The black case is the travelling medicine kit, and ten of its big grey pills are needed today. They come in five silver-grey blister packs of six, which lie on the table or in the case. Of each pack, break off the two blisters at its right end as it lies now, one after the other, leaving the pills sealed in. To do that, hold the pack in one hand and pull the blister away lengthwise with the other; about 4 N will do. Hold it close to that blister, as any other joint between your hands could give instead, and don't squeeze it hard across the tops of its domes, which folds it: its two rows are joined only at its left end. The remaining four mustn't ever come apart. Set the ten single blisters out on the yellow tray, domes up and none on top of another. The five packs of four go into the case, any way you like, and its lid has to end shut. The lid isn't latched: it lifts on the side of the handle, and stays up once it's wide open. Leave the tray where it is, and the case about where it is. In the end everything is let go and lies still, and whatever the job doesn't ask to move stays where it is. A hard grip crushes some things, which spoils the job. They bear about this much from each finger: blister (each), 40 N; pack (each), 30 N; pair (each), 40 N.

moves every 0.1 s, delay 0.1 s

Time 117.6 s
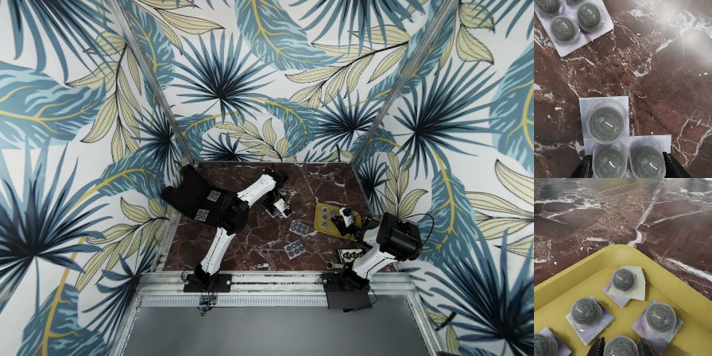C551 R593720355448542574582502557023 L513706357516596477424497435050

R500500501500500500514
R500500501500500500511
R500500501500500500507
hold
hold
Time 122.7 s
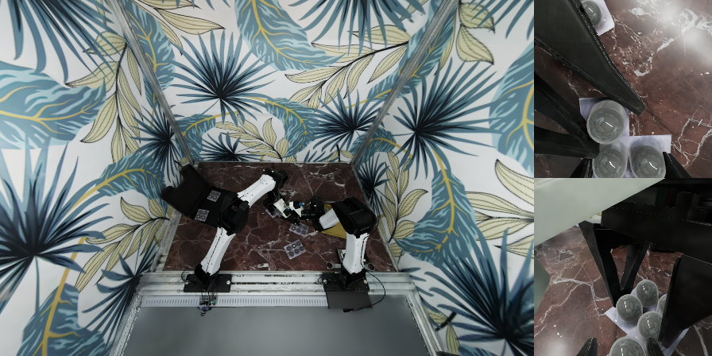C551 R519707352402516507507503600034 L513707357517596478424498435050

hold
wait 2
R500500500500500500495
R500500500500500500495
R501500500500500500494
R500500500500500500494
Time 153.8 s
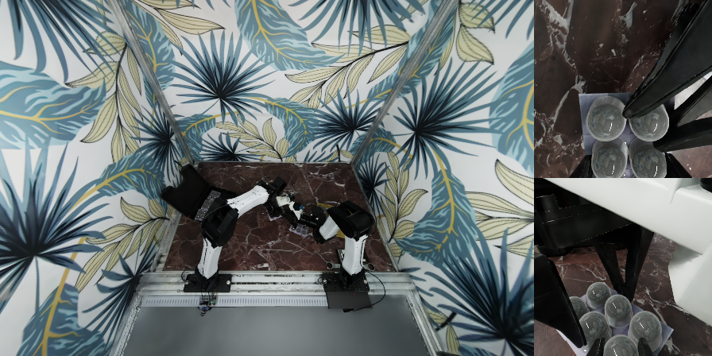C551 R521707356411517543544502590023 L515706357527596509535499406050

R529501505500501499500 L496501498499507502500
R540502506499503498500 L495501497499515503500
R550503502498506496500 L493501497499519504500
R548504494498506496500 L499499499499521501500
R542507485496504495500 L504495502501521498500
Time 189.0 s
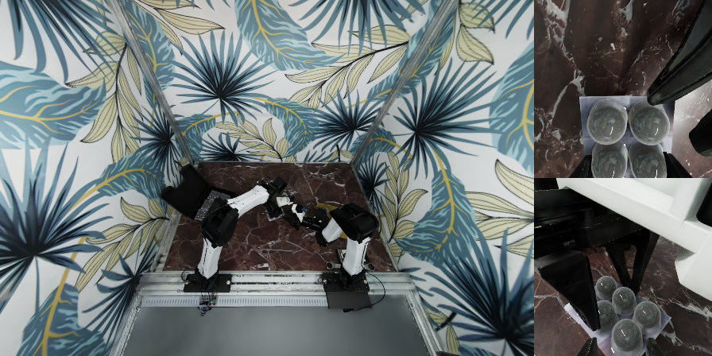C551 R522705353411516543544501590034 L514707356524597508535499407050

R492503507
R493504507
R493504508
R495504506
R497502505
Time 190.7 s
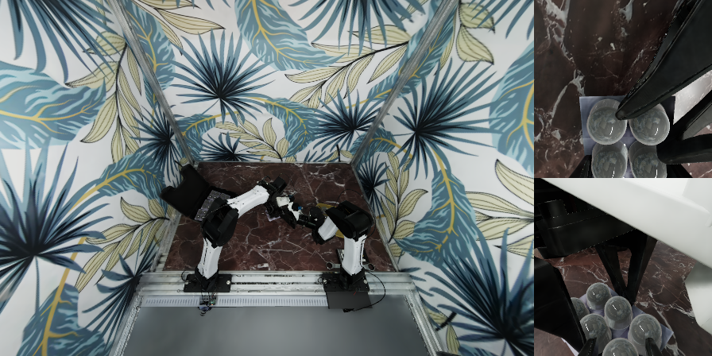C551 R519707356412517544545502589030 L514707356523597507535499407050

R500500499500499500494
R500499499500499500494
R500499499500499500494
R500499500500499500494
R500499500500500500494
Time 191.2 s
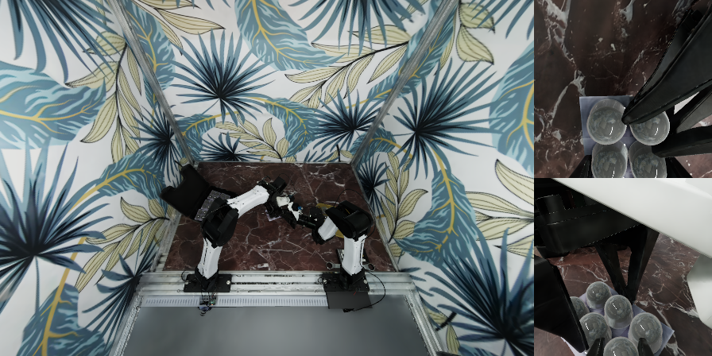C551 R518707355412517544545502589023 L514707357524597508535499407050

R500499500500500500495
R500499500500500500495
R501499500500500500507
hold
R502499500
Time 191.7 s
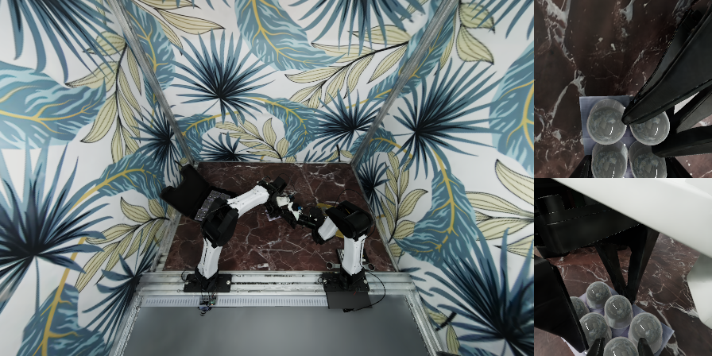C551 R518707355412517544545502589023 L514707357524597508535499407050

R504499501
R506499502
R507499502
R510499503
R512499504
R515499506
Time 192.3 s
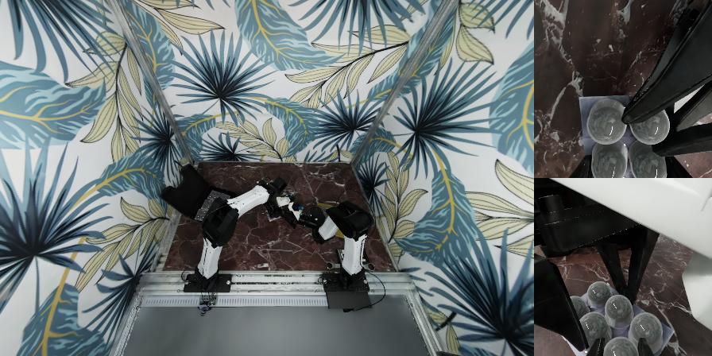C551 R519707355411517542543503590023 L515707356525597507535498406050

R518499508 L498500500
R529500509501503499500 L497500501501507501500
R539501511500505498500 L495501501500515502500
R549502510500509497500 L494501500500520503500
R547498504501508497500 L499500500500522501500
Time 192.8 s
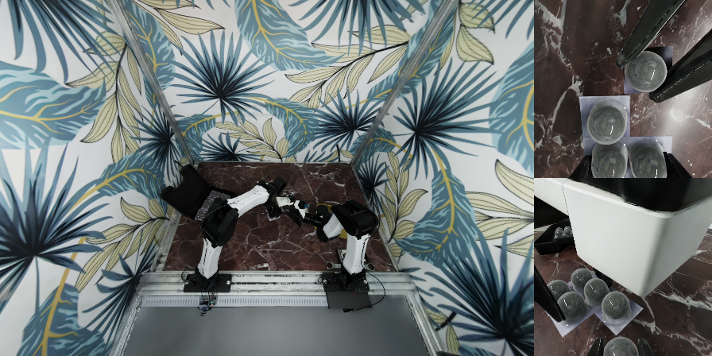C551 R531708360414519547549506587023 L513707356523597505527498404050

R538496497501506497500 L505497502501521498500
R538497496501506497500 L506495503501521497500
R540498496500507497500 L507495503501520497500
R543500496499508496500 L507496503501520497500
R544500496499508496500 L506496502500520497500
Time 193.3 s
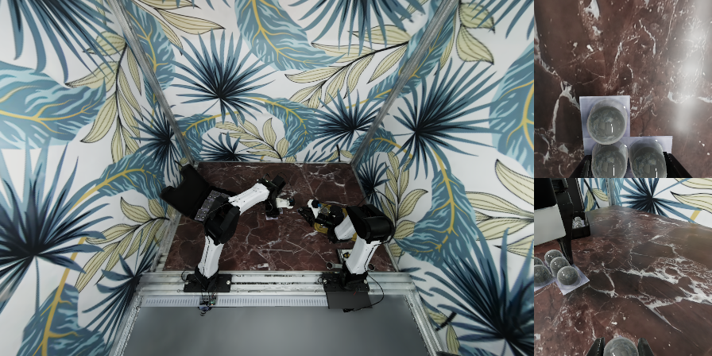C551 R548707361422523558560506579023 L513707356523597500504499400050

R543500495499508496500 L506496502500521497500
R542503494498508496500 L506496502500520497500
R542504493498508496500 L506496502500520497500
R542504493497507496500 L505497500499521497500
R541504493497507496500 L505497501499520497500
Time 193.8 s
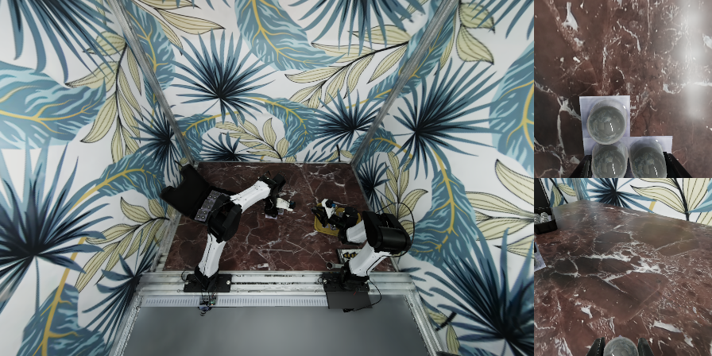C551 R567707362433527569573505569023 L513707356523597494481498402050

R540504492497507496500 L504497500499520497500
R540504493497507496500 L504497499499520497500
R540503495498507496500 L505497499499520497500
R541501497498507496500 L505497499499521497500
R541500498498507496500 L504497499498521497500
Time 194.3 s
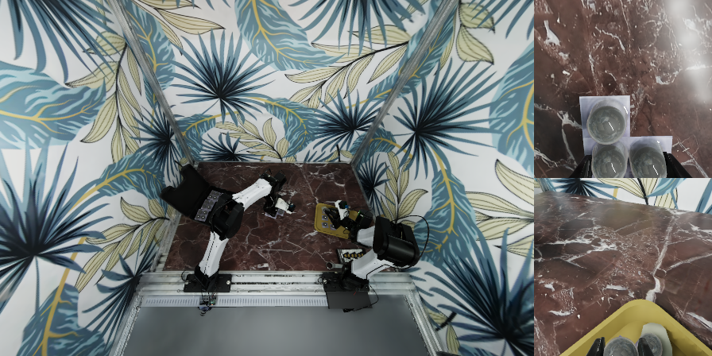C551 R586709361446534577583506556023 L513707357521597489460498409050

R540500497498507497500 L503497498498520497500
R540500497498507497500 L503497498498520497500
R540501496498507497500 L503498497498520498500
R540500497498507496500 L503498498498520498500
R540502497498507496500 L503498497497521498500
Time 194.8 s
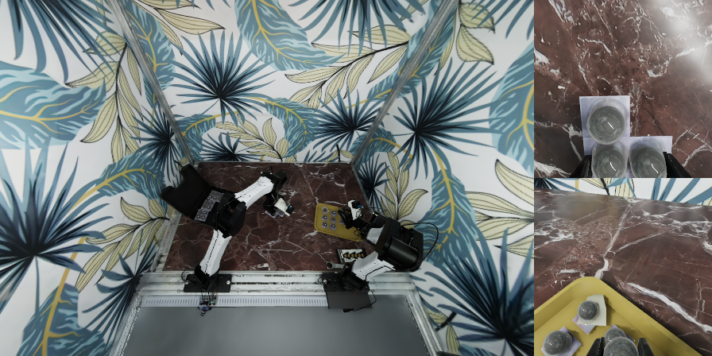C551 R606708361461539583591504542023 L513707358518597484438498422050

R538505497498506497500 L502498496497521498500
R534508497497506498500 L501498495497520498500
R525514497498504499500 L501499494497514498500
R516517498499502499500 L501499495497509498500
R512518498499501498500 L502499496497505498500
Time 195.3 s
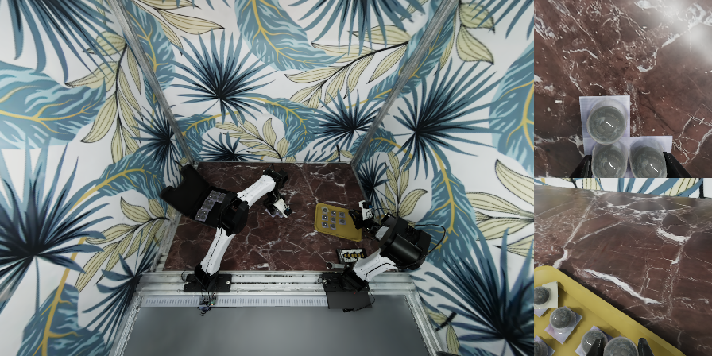C551 R617712360467543584594505534023 L513707357515597480426498433050

R509514500501501497500 L503498497497503498500
R508509502503500496500 L503498497498502498500
R507508503503500496500 L503498497498501498500
R506509501503500496500 L502499497
R505508501503500496500 L502499498
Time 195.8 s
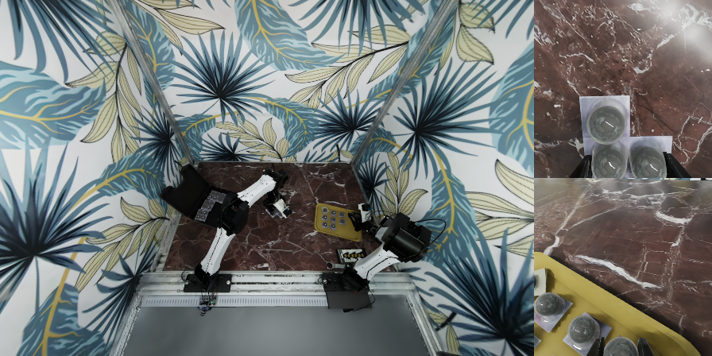C551 R618717360467544584594506534023 L513707357516596479424498435050

R505509500503500496500
R504509499502500497500
R503507498
R502504498
R502503498
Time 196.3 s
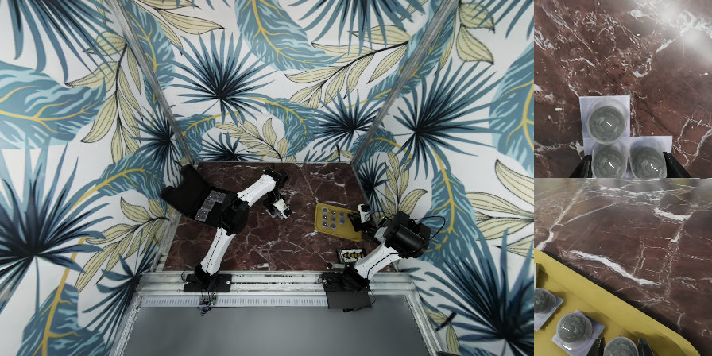C551 R619719361468543584594504534023 L514706356516596478424498435050

R502503498
R501503497
R501504497
R501504497
R500503498
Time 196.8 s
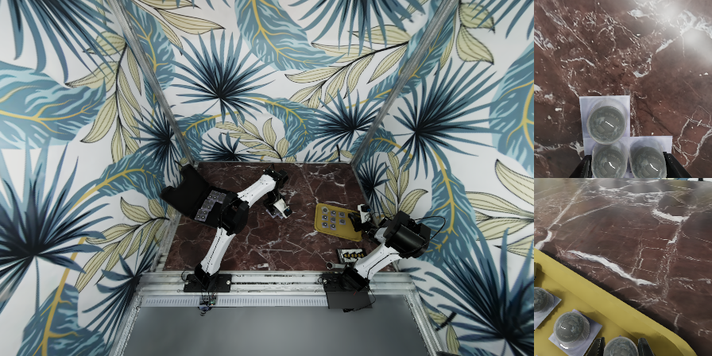C551 R619720361469543585594502534023 L514706356516596478424498435050

hold
hold
hold
hold
R499501499499500501514
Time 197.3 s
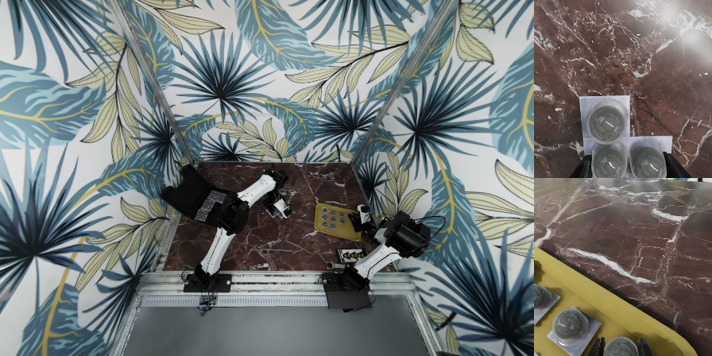C551 R619720361469543585594501534023 L514706356516596478424498435050

R499501499499500501511
R499500499499500501507
hold
hold
hold
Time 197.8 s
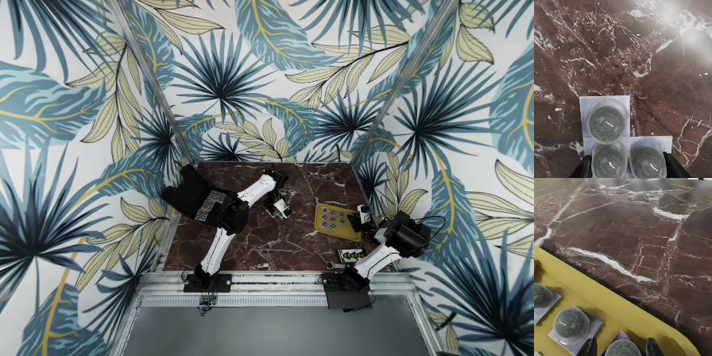C551 R619720360469543585594502534034 L514706356516596478424498435050

R499486500
R497473500500499500500
R486467500502495501500
R475467500503490501500
R462478499503485503500
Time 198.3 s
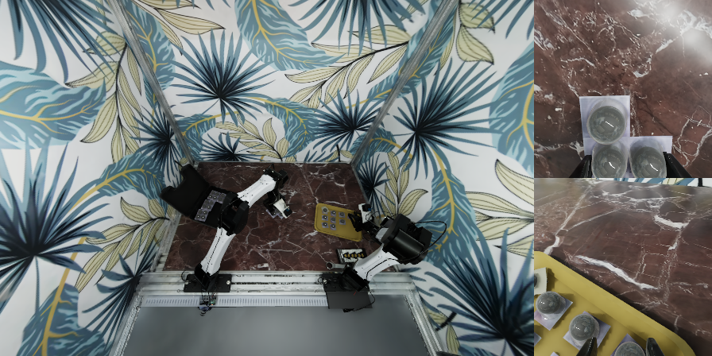C551 R617713359468543584594502535034 L514706356516596478424498435050

R451486498503481505500
R452489498504481505500
R451490497504481505500
R450489496505481504500
R452488496506481504500
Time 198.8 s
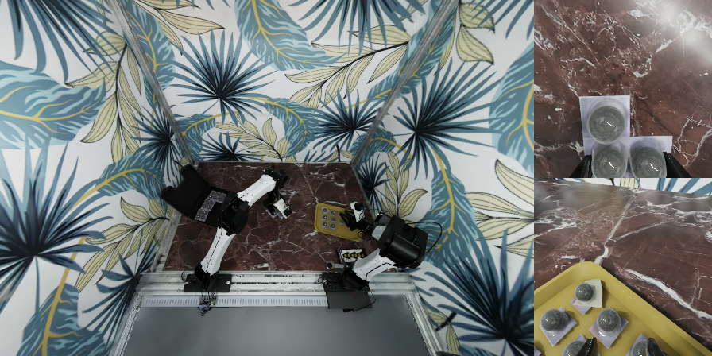C551 R599711358446539575583507556034 L514706356516596478424498435050

R452488496506481504500
R452488496506481504500
R453488496506482504500
R453487495507481504500
R453486496508481505500
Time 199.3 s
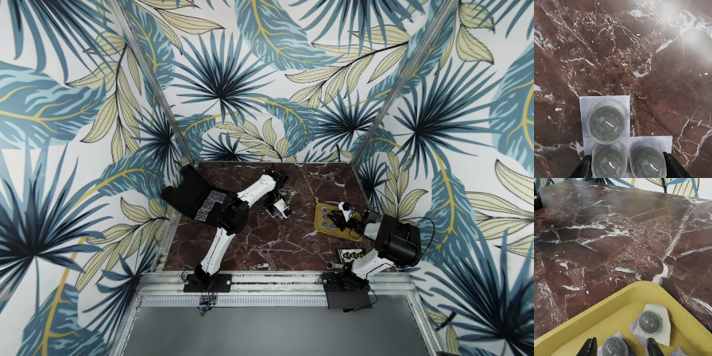C551 R583710356431535563569509571034 L514706356516596478424498435050

R456486497508482505500
R455488497507482505500
R454489497505482506500
R456491496504483506500
R456490497504483506500
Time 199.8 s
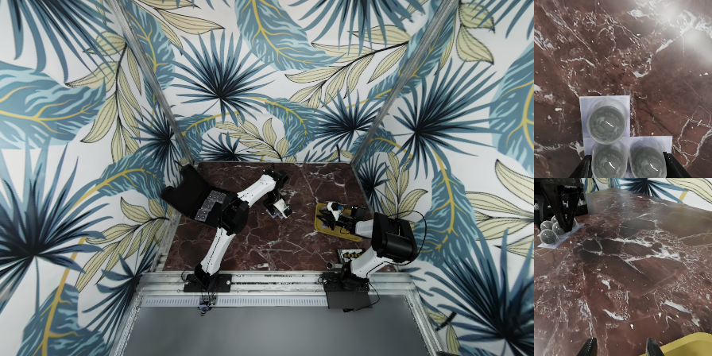C551 R564708354415528545549507587034 L514706356516596478424498435050

R455489497504483506500
R457489498504483506500
R456487500505483506500
R456486502506483506500
R457486501506483506500
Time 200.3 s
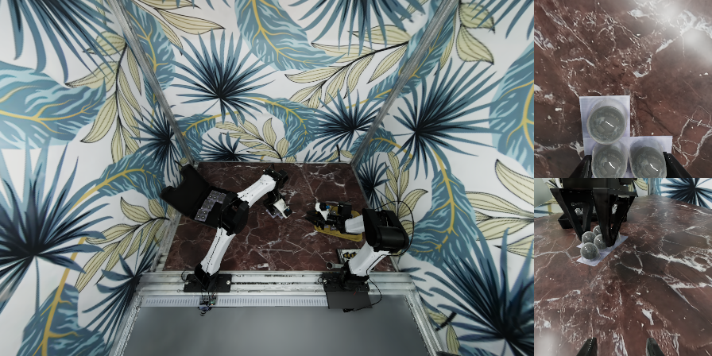C551 R549708352407524528530507595034 L514706356516596478424498435050

R456487500506484506500
R455487500505485506500
R459488500505487505500
R462489503504490504500
R467490505504494504500
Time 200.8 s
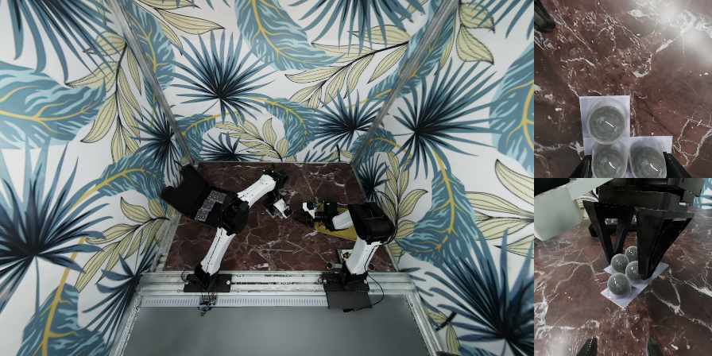C551 R534706350402519511512505599034 L514706356516596478424498435050

R470492505503496503500
R477493506503498502500
R481493508503500501500
R483494509503501501500
R483497508503502501500
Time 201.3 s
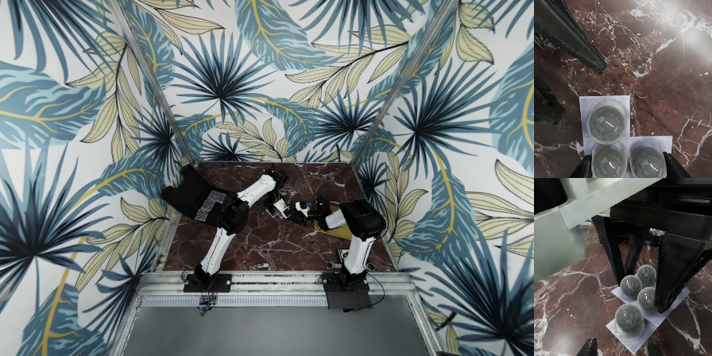C551 R525706350402517506507505600034 L513706357516596478424498435050

R484497507
R486496508503502501500
R487495508503501501500
R487496508503501501500
R486498507
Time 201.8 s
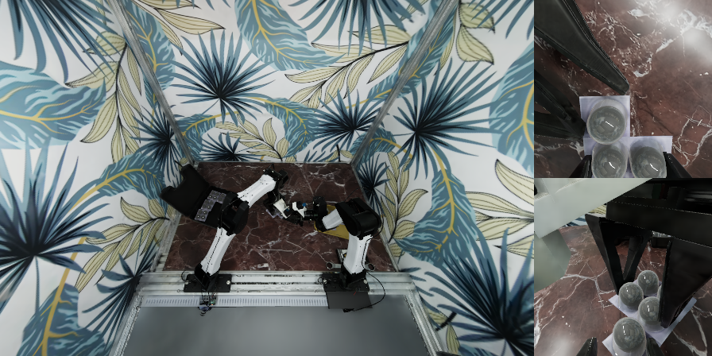C551 R522707351402517506507504600034 L513706357516596478424498435050

R489498506
R491496506
R493496505
R494496505
R494496504
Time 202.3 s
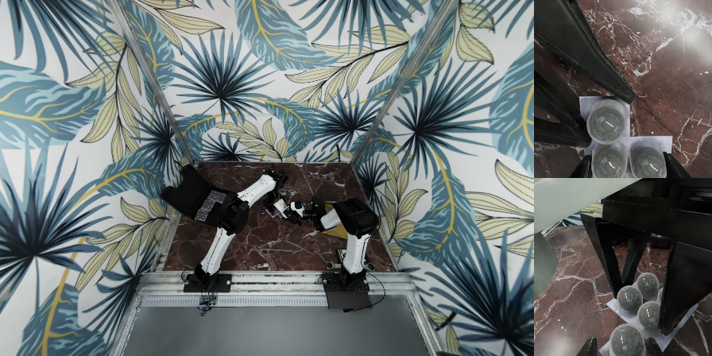C551 R521707351402517507507504600034 L513707357516596478424498435050

R494496504
R495496504
R497497503
R499498502
hold
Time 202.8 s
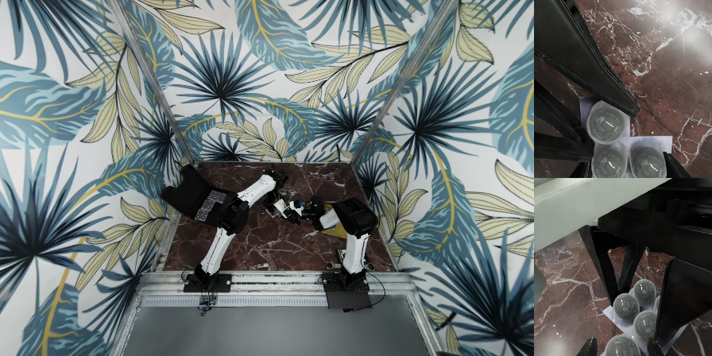C551 R519706352402516507508502600034 L513707357516596478424498435050

hold
hold
hold
R500500500500500500495
R500500500500500500495
R500500500500500500494
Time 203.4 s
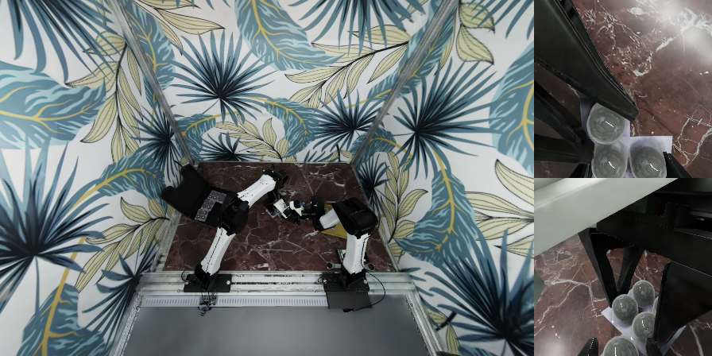C551 R519706352402516508508502600030 L513707357516596478424498435050

R500500500500500500494
R500500500500500500494
R500500500500500500494
R500500500500500500494
R500500500500500500494
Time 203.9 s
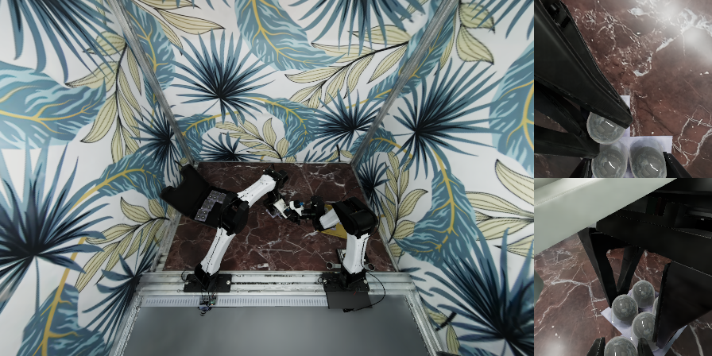C551 R519706352402516508508502600023 L513707357516596478424498435050

R500500500500500500495
R500500500500500500495
R500500500500500500507
hold
R501500498
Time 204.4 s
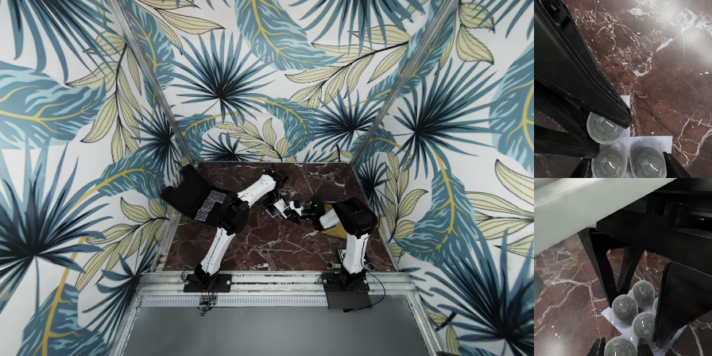C551 R519706352402516508508502600023 L513707357516596478424498435050

R502500497
R504500495
R505500493
R507500491
R509501489
R511501486
R513501483 L499500502
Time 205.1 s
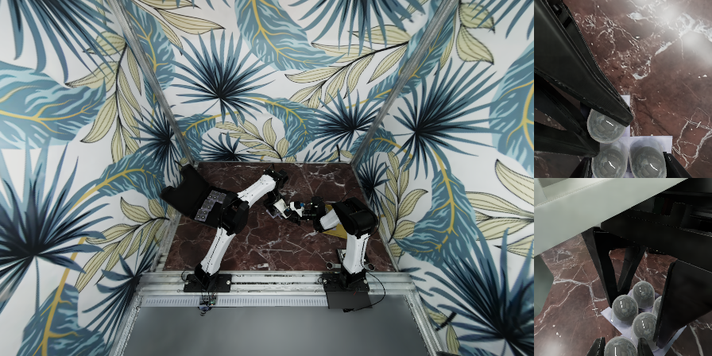C551 R520706351402515509509500600023 L514706356517596476424498435050

R521502481497501499500 L483500503501496501500
R528502481496503498500 L466499504502492502500
R534501483497505498500 L452496503502489502500
R526495490500504499500 L463487503504491501500
R529495492501506498500 L469482503506492499500
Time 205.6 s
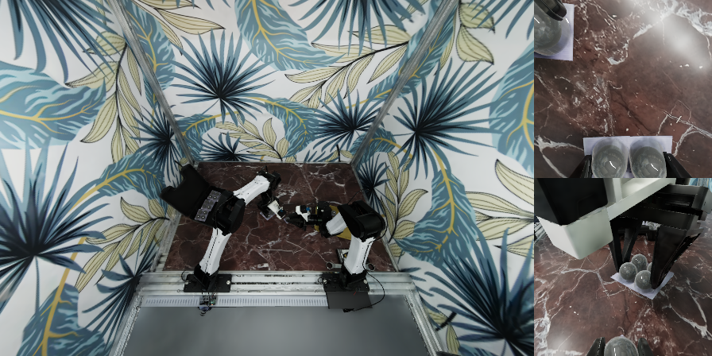C551 R529707346403518515516505599023 L502709356517595475430493428050

R535497492500508497500 L468484501505492499500
R544498492499511497500 L460489496503490500500
R534498493500508497500 L467490499503491500500
R533501491499508497500 L466490501503491500500
R535502489498508497500 L466490500503491500500
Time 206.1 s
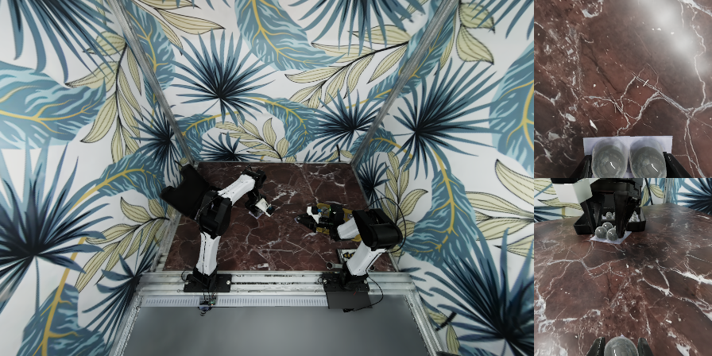C551 R542707346407522529530504595023 L489706356520596480439496420050

R543502488497511497500 L459491496502490500500
R533501489498508498500 L466491496502492500500
R531502487497507498500 L466491497503493500500
R533504486496507498500 L465492497503493500500
R540503486496510497500 L459494494502492501500
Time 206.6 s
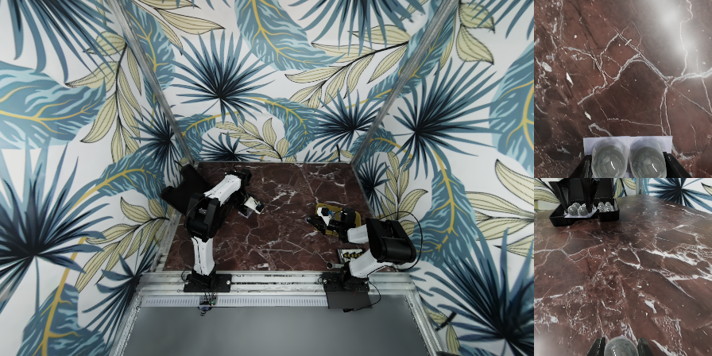C551 R558707347415528544547503588023 L475705356523596483451496413050

R529503485496506499500 L466493496502494501500
R527503484496506499500 L467494496503494501500
R530502486496507499500 L465496495502494501500
R539498489498510499500 L459497493502493501500
R528496490499506499500 L466496495502494501500
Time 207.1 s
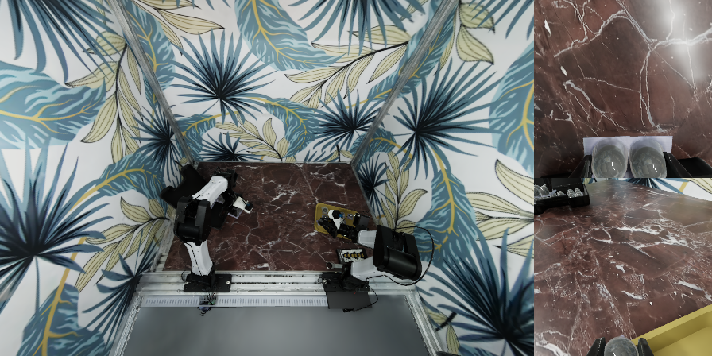C551 R574709345426535557562504578023 L459705355525596486463496407050

R526497488499506500500 L466497495502494501500
R527497487499507500500 L465497494502494501500
R536496488499510499500 L460498493501493501500
R526495491500507500500 L467497494501494501500
R525497490499507500500 L468499494502495501500
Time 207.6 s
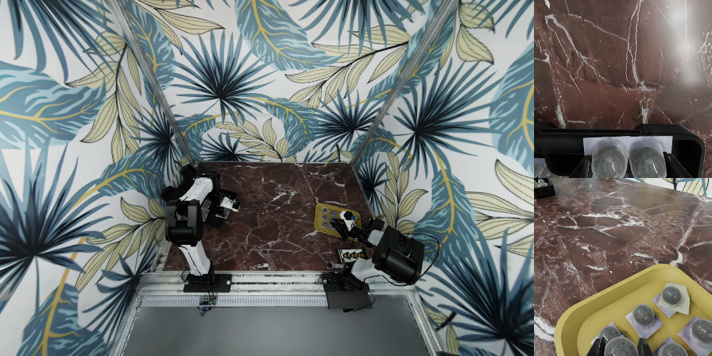C551 R589709345437539567573501568023 L444706355526596491477497403050

R527501489497509500500 L466502493501496501500
R534502490497511500500 L464503493501495501500
R527507492498509500500 L468511495501497501500
R517511493498506500500 L479518495
R509513493498504501500 L488523494500503501500
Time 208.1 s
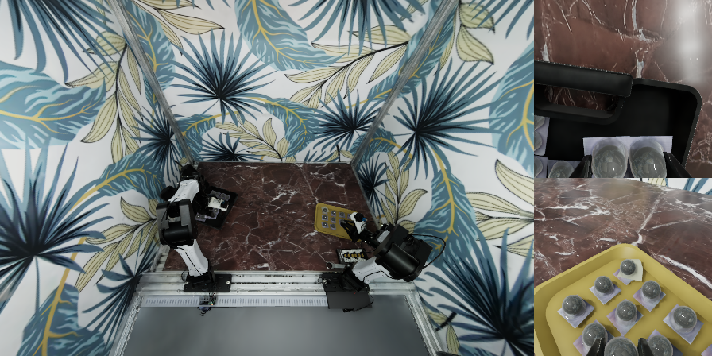C551 R601711343446542573581501559023 L431708355527596495486499401050

R507509495 L493521495499503501500
R503510495 L496520495499503501500
R500510495 L497518496
R499510496 L499518495
R498509495 L499517494498502501500
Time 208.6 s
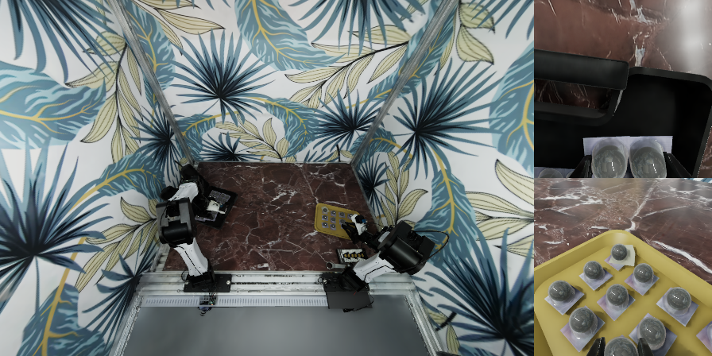C551 R603716343448543574582501557023 L430714355526596496483500401050

R498508495 L499516494497501501500
R497508494 L500515494497501501500
R497508494 L500515493497501501500
R497507494 L500513492
R497504495 L500510492
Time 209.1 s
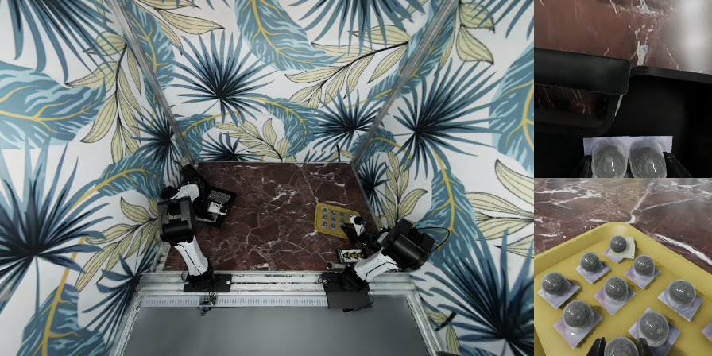C551 R603719343448543574582500557023 L429718355526596496483500401050

R497502494 L500507493
R497500494 L501506493
R496500494 L501506492497501500500
R496500493 L501505493
R496501493 L501503495
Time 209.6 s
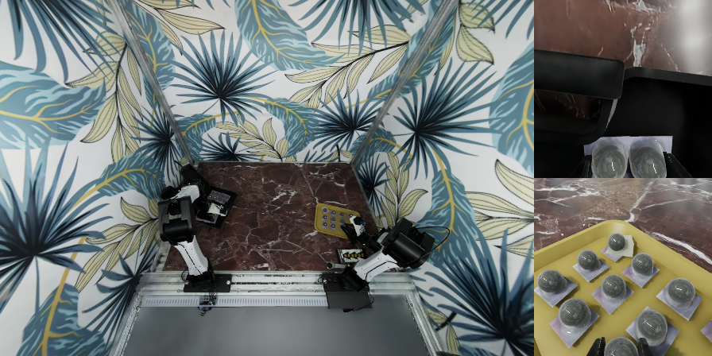C551 R603719343449543574582499557023 L429719353526596494483499401050

R496500494 L500501498
R496499496
R496499497
R496499498
R497499498
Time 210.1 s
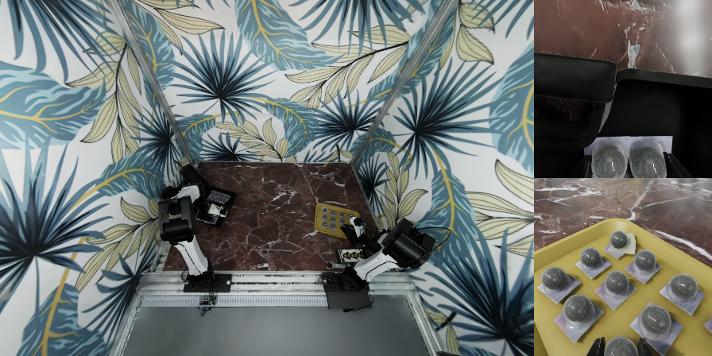C551 R603719342448542574582501557023 L429719353526596494482498402050

R498499499
hold
hold
hold
R501499501500500499514 L500500499500500500514
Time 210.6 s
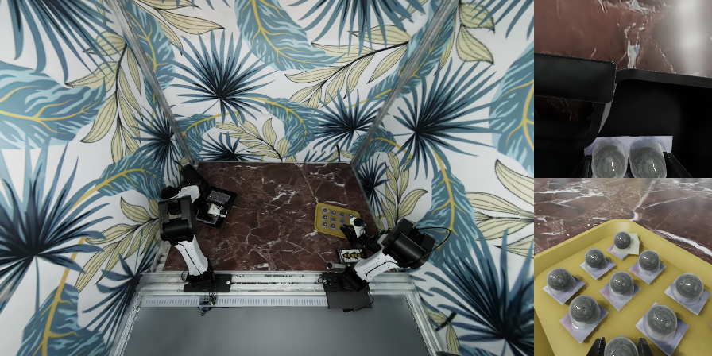C551 R602719341448542574582502557025 L429719353526596494482498402052

R501500501500500499511 L500500499500500500512
R501500501500500499507 L501500500500500500507
R502500501
hold
R502500501
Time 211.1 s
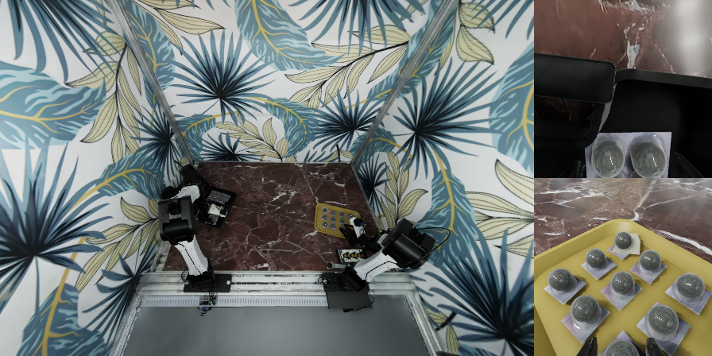C551 R602719341448542574582502557034 L429719353526596494482498402062

R501488501 L500490499
R502477501 L500479500
R502468502 L500469501
R501466502 L499460505
R499479499 L498456509505497501500
R498490498497500503500 L497456509505494500500
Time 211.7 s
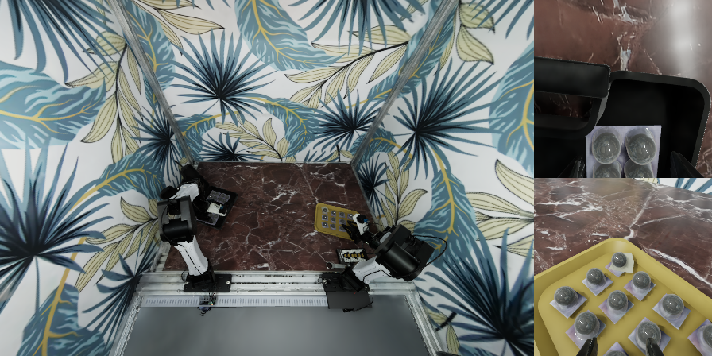C551 R603708342449542575582498557034 L429713353526596491482496402062

R498499498497500503500 L496459513506487499500
L494462517506481497500
L494463521508476496500
R502499501 L494462524509474495500
R503499502 L495461526510473495500
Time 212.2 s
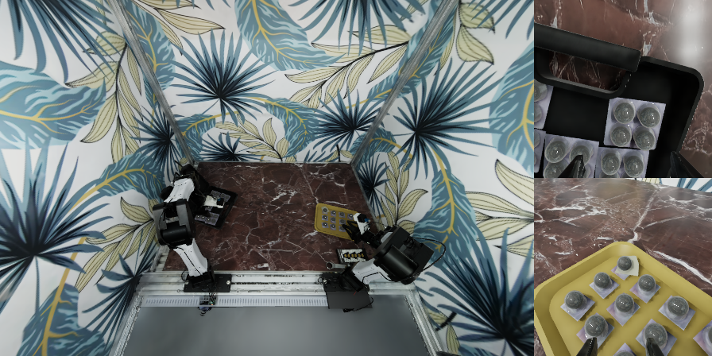C551 R602708342448542574582502557034 L426702358528596501504500400062

R502500501 L495459528511472495500
L494459529511472495500
L494458529512471495500
L493458530512471495500
L493458531513471495500
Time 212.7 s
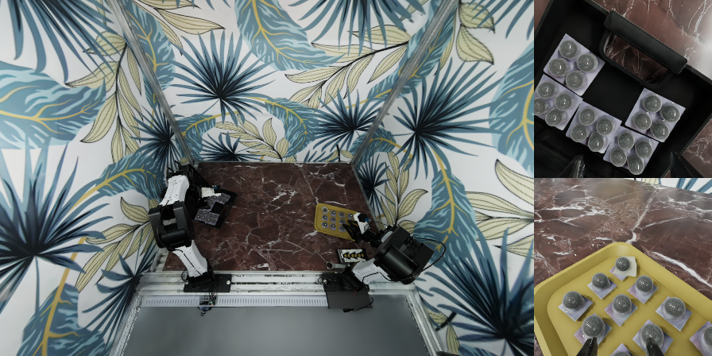C551 R602708342448543574582501557034 L424694365528595515536504407062

L492456533514471496500
L491455534514471496500
L490454534515471496500
L489453535515471496500
L489454534515471496500
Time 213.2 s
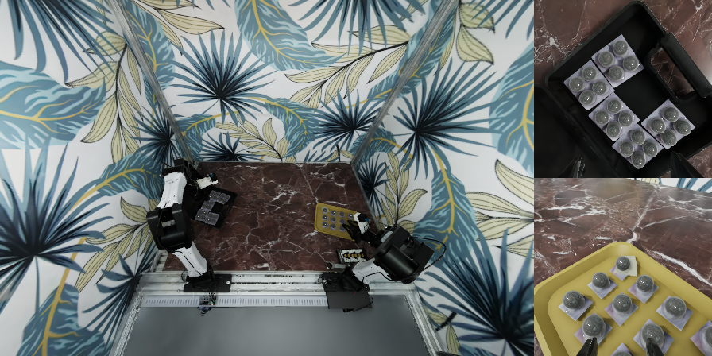C551 R602708342448543574582501557034 L422686373525593527562506422062

L488452534516471497500
L488452534516471498500
L487452533516471499500
L486450534516471499500
L487449534516471499500
